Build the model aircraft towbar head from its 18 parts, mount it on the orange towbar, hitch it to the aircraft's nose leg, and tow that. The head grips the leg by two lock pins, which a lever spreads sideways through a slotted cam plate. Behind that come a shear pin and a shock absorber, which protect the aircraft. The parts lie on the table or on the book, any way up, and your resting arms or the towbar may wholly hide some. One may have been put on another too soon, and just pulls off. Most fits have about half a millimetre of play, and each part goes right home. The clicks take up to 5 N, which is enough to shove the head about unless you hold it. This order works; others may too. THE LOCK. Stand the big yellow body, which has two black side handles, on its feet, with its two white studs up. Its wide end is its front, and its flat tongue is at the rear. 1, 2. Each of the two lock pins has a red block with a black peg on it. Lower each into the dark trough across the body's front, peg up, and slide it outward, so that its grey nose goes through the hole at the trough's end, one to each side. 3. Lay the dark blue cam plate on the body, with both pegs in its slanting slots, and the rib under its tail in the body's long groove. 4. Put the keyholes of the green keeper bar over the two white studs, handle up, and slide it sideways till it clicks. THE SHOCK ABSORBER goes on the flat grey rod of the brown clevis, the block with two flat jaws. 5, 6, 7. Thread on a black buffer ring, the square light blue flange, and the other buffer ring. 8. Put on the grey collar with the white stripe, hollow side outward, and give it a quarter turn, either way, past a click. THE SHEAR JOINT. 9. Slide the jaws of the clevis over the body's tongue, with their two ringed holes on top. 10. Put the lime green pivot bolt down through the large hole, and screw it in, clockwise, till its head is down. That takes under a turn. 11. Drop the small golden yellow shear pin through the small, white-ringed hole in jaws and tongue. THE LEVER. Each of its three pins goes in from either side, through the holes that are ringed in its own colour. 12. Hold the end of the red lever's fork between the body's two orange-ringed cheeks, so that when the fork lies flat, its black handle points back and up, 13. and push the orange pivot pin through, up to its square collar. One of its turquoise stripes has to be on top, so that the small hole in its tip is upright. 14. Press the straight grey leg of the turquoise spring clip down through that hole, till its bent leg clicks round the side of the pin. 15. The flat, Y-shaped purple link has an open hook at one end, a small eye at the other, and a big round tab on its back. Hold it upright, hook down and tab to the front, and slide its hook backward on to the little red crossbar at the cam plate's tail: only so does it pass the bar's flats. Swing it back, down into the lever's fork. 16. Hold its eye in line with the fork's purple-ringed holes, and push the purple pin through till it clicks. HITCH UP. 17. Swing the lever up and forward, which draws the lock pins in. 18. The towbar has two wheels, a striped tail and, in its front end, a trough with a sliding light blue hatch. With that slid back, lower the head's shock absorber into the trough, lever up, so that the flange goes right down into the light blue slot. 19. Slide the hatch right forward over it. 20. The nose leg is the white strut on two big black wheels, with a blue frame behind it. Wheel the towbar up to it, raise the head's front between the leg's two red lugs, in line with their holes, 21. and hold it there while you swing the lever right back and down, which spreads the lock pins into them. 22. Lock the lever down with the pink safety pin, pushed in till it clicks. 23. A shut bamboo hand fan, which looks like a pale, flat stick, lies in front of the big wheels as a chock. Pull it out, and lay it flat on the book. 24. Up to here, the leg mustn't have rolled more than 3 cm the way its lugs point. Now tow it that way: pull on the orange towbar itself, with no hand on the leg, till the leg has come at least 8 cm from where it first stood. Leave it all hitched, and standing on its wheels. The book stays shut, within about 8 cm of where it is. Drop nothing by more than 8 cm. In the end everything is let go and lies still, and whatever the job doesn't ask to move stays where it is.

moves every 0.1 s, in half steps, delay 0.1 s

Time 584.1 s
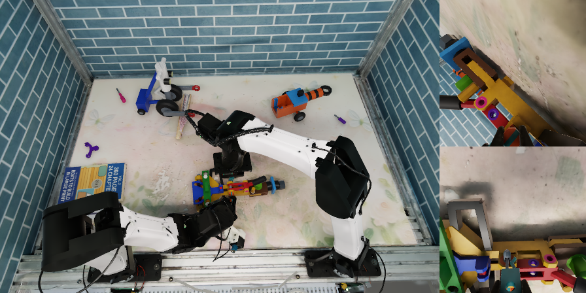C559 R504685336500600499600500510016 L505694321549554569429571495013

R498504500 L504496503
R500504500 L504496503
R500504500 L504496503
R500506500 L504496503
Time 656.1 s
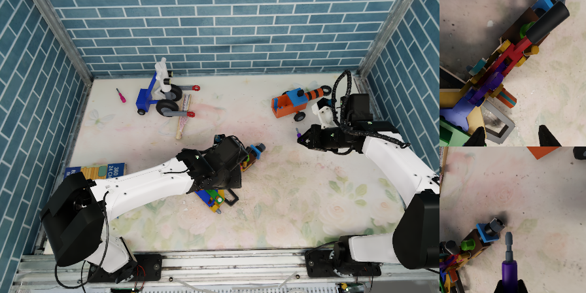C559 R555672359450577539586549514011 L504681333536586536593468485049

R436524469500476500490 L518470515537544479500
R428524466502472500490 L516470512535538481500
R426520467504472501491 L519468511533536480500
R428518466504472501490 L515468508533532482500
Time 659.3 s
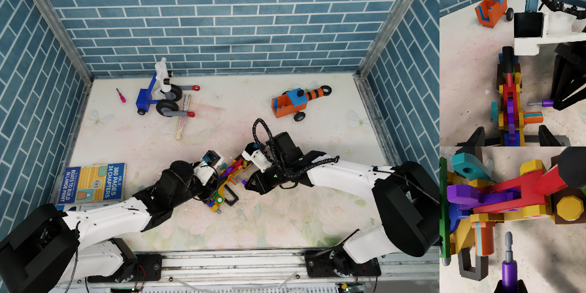C559 R516694333438578505566549557011 L498677336568544558565501424049

R497498504
hold
hold
hold
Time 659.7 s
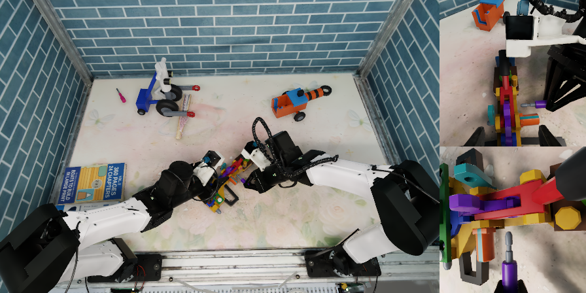C559 R515694333437578505566549556011 L498677336569544558564500423049

R501500504 L503508505498498500468
R503500506 L509512507500498500468
R505500509500498500491 L511516510500496500482
R507502507500496500491 L510510514
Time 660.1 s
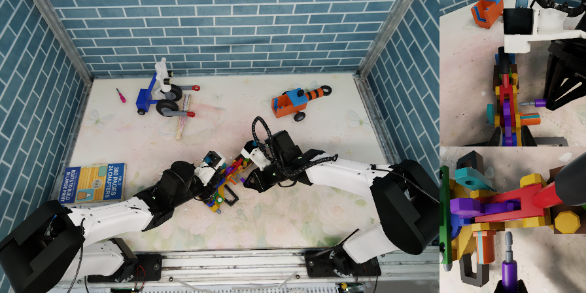C559 R515694334437578506566549557011 L499680336569545557564500423017

R505502505 L512504516502494498500
R507502505500494502491 L512502518502492498500
R508500503500494502490 L514502518502492498500
R508500501498494502491 L515498520503492496500
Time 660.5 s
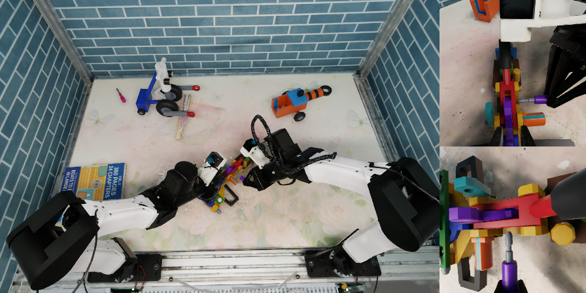C559 R515694336437578506566548558011 L499684338566547558566500425017

R504498499498494502491 L519494521505494495500
R505500495498494502490 L521490521505494495500
R505502491496494501490 L523488521507496493500
R507502491496496501491 L524486519507496493500
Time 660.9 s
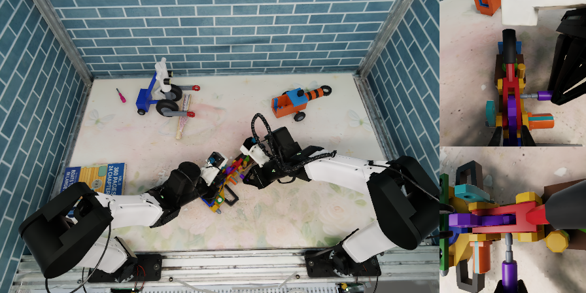C559 R515693337437577506565548559011 L500687340565548559567499426017

R507502491494496501490 L522486517507498495500
R505502491 L522486515507498495500
R503502492 L524486517507498495500
R501500496 L522488515505498495500
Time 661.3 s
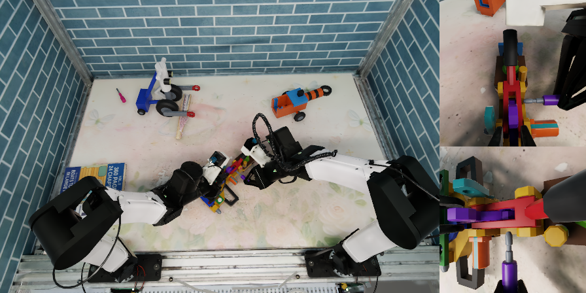C559 R516694336437577504564549559011 L502688341566547559567499426017

L518486513505498495500
L515484508
L513484506
L511486506
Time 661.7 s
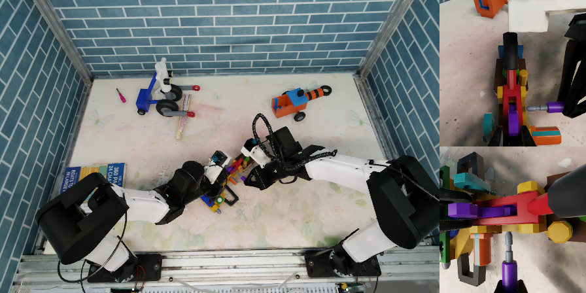C559 R516694335437577503563550559011 L502688341566546559567499426017

L511486506
L509488505
L507490505
L504496503
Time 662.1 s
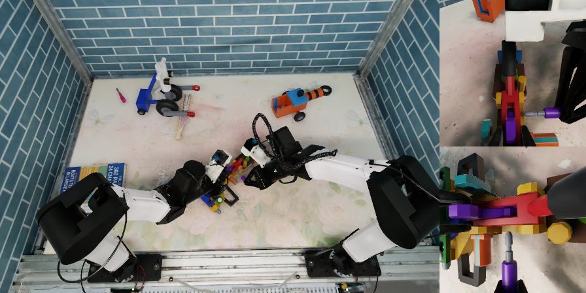C559 R516694335436577503563550559011 L504686342566544560568499426017

hold
hold
L498502500500500502483
L498502500500500502483
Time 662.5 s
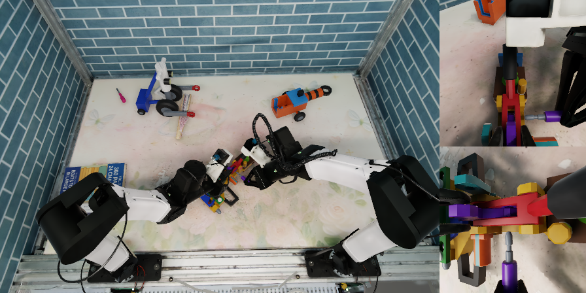C559 R516694335436577503563550559011 L504686342566544561568499427007

L500502500500500502494
L500502498500500502493
L500502498500500502493
hold
hold
